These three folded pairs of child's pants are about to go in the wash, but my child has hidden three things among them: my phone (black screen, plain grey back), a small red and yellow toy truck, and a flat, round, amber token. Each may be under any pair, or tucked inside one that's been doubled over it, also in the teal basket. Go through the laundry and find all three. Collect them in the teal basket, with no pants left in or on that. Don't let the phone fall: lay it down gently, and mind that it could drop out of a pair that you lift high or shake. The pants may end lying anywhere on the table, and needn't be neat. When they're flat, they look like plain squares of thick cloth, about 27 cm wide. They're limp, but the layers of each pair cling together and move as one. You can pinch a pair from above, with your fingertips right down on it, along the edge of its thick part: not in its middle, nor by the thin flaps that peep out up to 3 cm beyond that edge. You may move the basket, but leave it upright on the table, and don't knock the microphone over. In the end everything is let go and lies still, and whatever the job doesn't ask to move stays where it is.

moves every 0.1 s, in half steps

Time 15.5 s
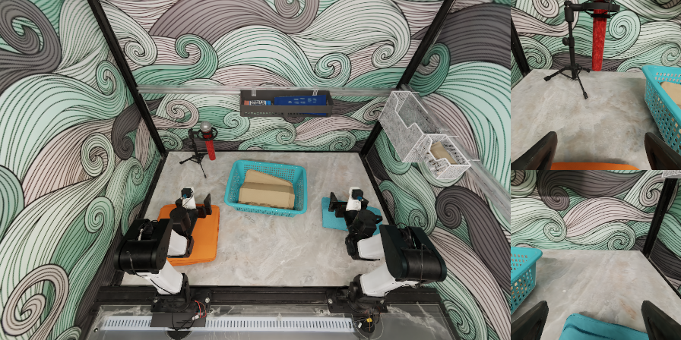C549 R595685379502509600600498498090 L442691381510517598599493491091

R487484505494496491495 L487504491488500499500
R472468509491492482495 L475506483477498501500
R450450519488488475491 L461508473464498502494
R437450527486486471494 L452514467453500501494
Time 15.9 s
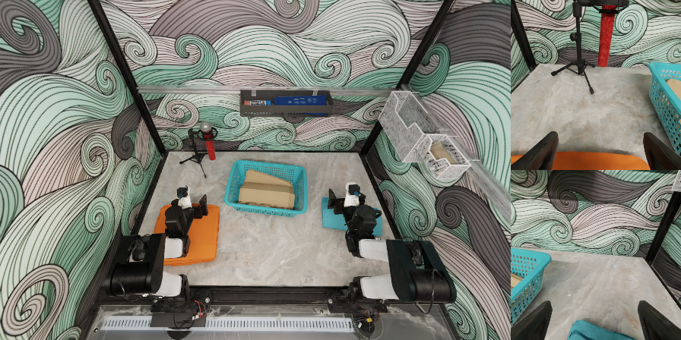C549 R589678381497510599600491503082 L437689378507524597600493495087

R438484525475488466492 L452532464440502502492
R444508522470490462495 L455546459431504501495
R445518520469490457491 L459556450428506499494
R439510521472488453493 L461556444428506499500
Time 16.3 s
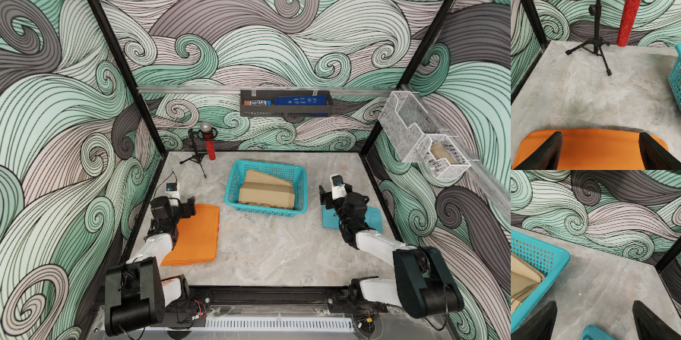C549 R578677385491522597596475514071 L426691375503549587600493501079

R434504525474486453491 L462550439429506497494
R432506528476486454494 L465538439433506498500
R432516528473488455491 L462532439435506499494
R430518527473488455494 L460534438433506498500
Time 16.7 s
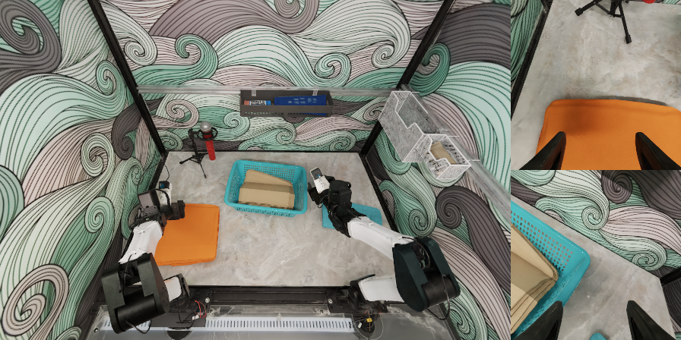C549 R564676390487535593586458528060 L418694369501573569600494504071

R430512527476488454492 L461534437433504498494
R430508527478488455494 L459530437433504498495
R431510525478488455491 L457526436435502499493
R432510524476488454494 L457522436437502500500
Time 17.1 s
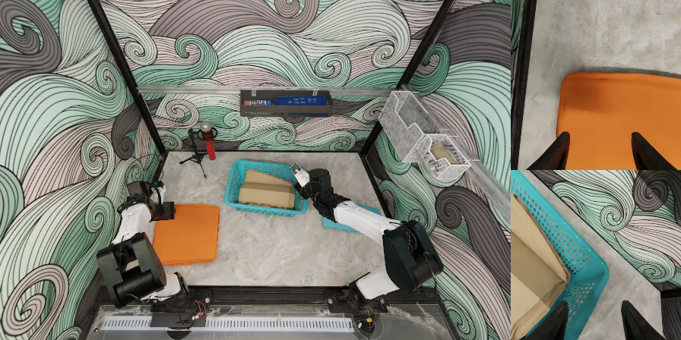C549 R551677395488547587573445540049 L409698363502590545600495506063

R432510524476486454492 L461518437437500500494
R434510522476486454494 L465516439437500500500
R435514520475486451491 L468512441440500499495
R434518518474484450494 L470510442440500499500
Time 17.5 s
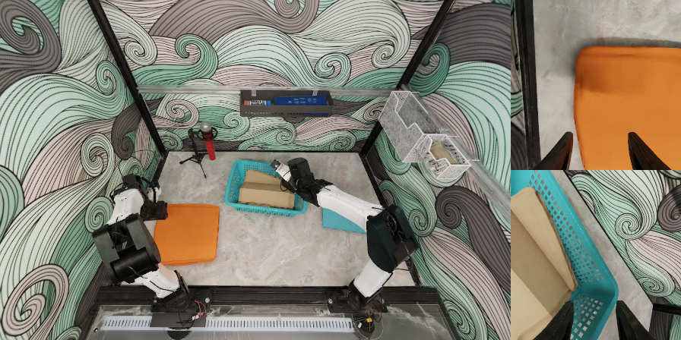C549 R537676401491558581556436552039 L403700358501598519600498508057

R441522515474484450491 L466514440450500499500
R449526511474484450494 L460516438460500499500
R452534510474486453500 L472512446472500498500
R452540510476486457500 L487502459480500498500
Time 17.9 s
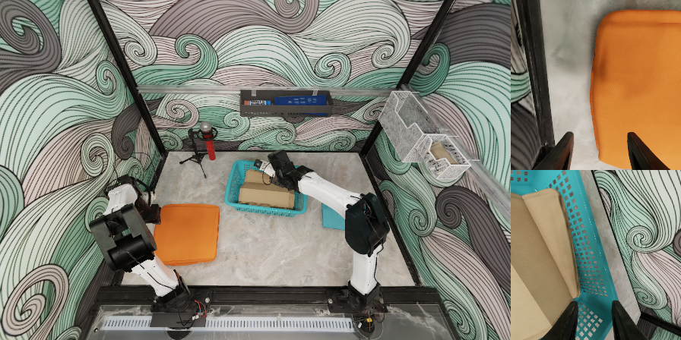C549 R526679405496567574538432563032 L396703352500600503600500510056

R469536503481490467500 L499496480487502498500
R478542497483492469500 L504494488491502499500
R485538497485492470500 L502496490492502497500
R478532504488492472500 L505496489492502497500
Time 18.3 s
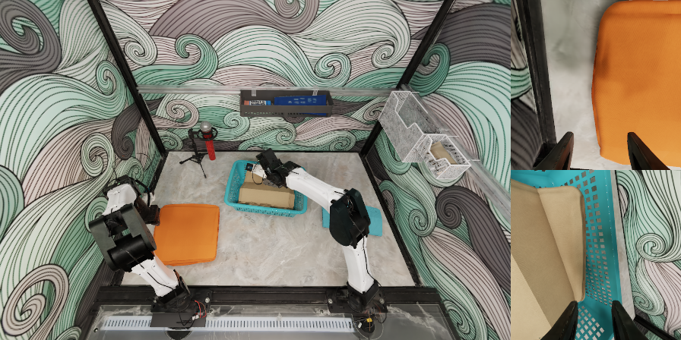C549 R520684407502573569525433570032 L396702351500600501600500510056

R480532501490492476500 L504496491495502497500
R486530500490494479500 L505498493
R491524499491494482500 L502500494
R492518501491496484500
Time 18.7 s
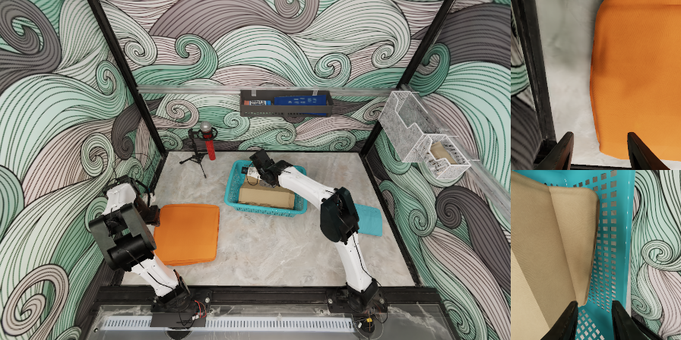C549 R517688407505575565517435574032 L397702350501600499600499509056

R491518499493496485500
R491518499493496485500
R490522498493496485500
R492518497495496487500
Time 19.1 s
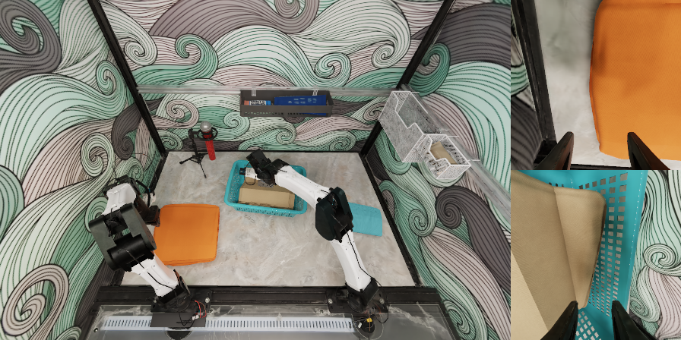C549 R516690408507577564513436576032 L397702350501600499600499508056

R496514495495498489500
R501510496497498491500
R500504497499498494500
R498504499
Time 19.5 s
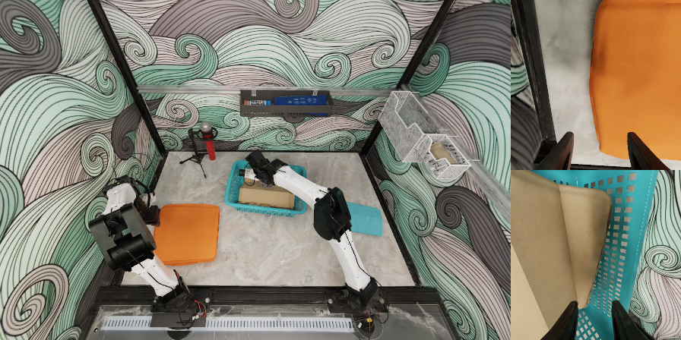C549 R516691408508577563511437577032 L397702350501600499600499508056

R498504499
R498504499
R498504499
hold
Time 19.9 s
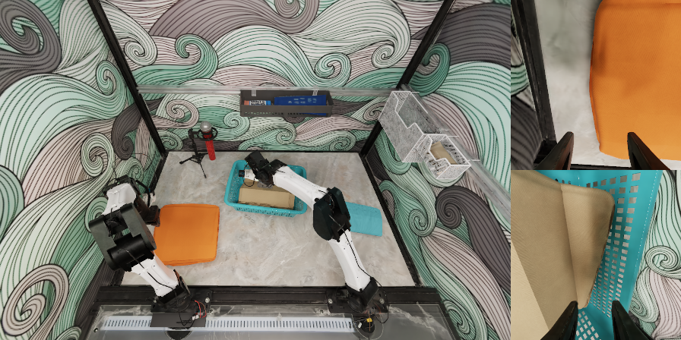C549 R515692408509577563510437577032 L397702350501600499600499508056

hold
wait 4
R496516517 L500524500
R492534533 L497546500
R491546545 L498564499
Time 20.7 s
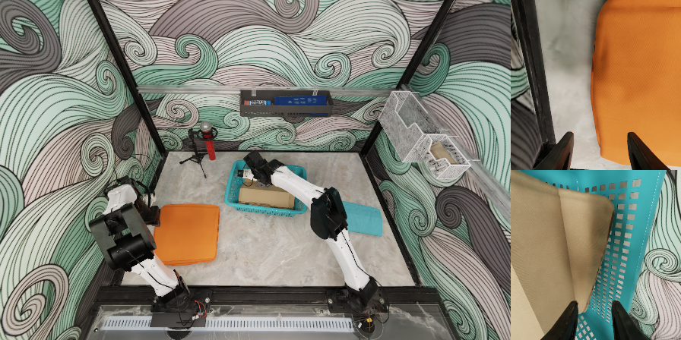C549 R514694410509577563509436577032 L397705351500600500600500508056

R495550543 L500566497
R500536539 L497554500
R504522537 L494544501
R505512535 L494538501
